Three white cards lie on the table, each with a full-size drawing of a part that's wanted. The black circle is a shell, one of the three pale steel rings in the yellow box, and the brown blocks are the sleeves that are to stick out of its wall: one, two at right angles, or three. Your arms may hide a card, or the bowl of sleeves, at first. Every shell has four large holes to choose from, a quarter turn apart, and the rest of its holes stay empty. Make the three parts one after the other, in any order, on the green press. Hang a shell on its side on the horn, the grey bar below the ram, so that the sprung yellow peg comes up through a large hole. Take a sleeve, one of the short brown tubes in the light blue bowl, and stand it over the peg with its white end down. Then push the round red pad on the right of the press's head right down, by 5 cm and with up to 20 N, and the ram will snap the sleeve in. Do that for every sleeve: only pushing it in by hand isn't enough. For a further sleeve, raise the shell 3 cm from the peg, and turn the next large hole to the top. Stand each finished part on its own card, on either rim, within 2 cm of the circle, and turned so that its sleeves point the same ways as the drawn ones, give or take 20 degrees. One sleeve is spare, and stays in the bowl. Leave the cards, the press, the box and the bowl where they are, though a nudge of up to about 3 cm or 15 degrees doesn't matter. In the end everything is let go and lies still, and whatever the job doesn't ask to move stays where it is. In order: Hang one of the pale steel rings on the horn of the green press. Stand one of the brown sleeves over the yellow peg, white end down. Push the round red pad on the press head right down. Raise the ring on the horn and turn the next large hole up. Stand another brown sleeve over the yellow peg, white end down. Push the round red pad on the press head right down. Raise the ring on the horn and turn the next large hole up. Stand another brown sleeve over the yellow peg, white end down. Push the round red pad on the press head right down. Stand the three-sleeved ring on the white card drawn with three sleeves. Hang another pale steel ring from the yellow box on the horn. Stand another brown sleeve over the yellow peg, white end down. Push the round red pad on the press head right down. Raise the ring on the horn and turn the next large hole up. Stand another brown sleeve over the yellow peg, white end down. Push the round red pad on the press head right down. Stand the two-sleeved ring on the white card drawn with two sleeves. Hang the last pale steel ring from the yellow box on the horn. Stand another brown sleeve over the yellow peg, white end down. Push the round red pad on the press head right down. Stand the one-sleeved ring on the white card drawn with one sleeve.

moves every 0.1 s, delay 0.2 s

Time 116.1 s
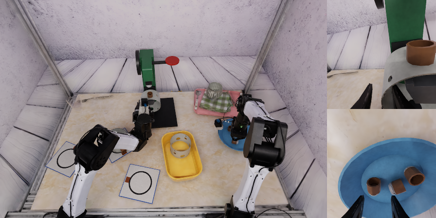C549 R587708377502600503528497596039 L467686410482497598597515518028

R499499497
hold
hold
R500499502
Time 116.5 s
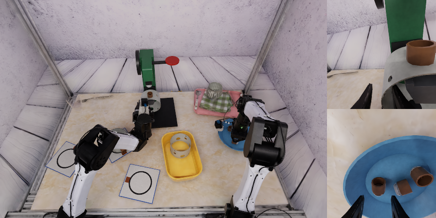C549 R587709375502600499528500596039 L467686410482497598597515518028

R500499502
R500499502
R500499502
R500499502
R500499502
R500499502
R500499502
R500499502
R500499502
R500499502
R500499502
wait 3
R501512503501501500500 L500500501500500500472
R502524504 L500500501500500500472
R501530502 L500500500500500500490
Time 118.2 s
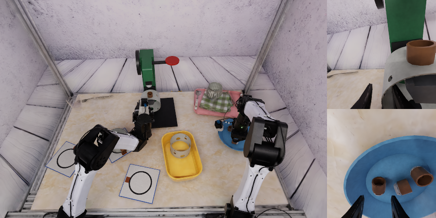C549 R587708375502600499528500596039 L467686410482496598597515518019

R500533497
R500525495
R500517495
R500511495 L497471496504499496497
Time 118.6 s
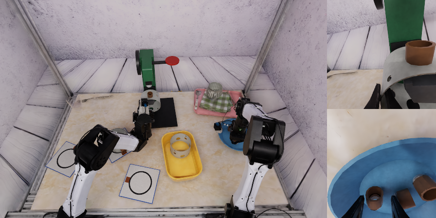C549 R587715376502600500528499596039 L468686410483496598597515518004

R500508495 L495443492508497491497
R500506495 L495434492509497490497
R499506494 L494430493511497489497
R499506494 L494448495510497490497
